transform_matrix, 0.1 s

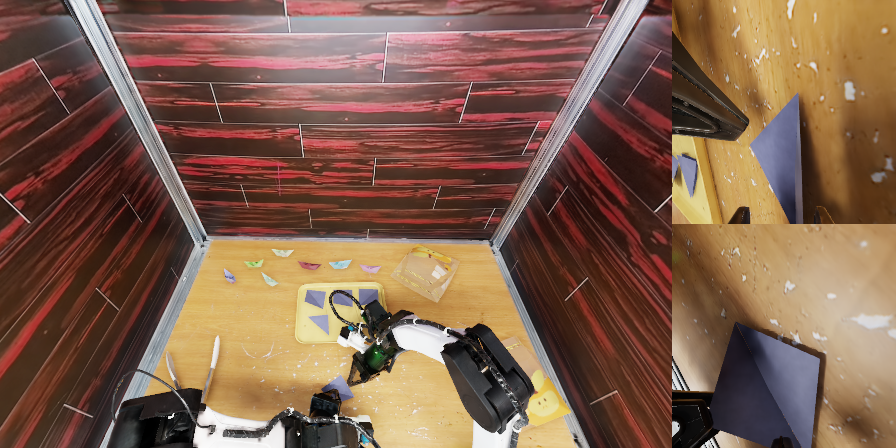R 199 -22 33, -39 59 -71, 45 -55 -70, 0. L 155 23 38, 70 -25 -67, -67 11 -74, 26. Camera -57 -1 888, 70 4 -71, 4 -100 -1
right matrix: 0.807 0.446 -0.386 0.199 0.588 -0.553 0.590 -0.022 0.050 -0.704 -0.709 0.033; gripper: 0.000
left matrix: -0.260 -0.668 0.698 0.155 -0.961 0.108 -0.254 0.023 0.094 -0.737 -0.670 0.038; gripper: 0.026

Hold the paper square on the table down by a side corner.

right matrix: 0.808 0.454 -0.375 0.198 0.586 -0.552 0.593 -0.018 0.062 -0.699 -0.712 0.028
left gripper: 0.027
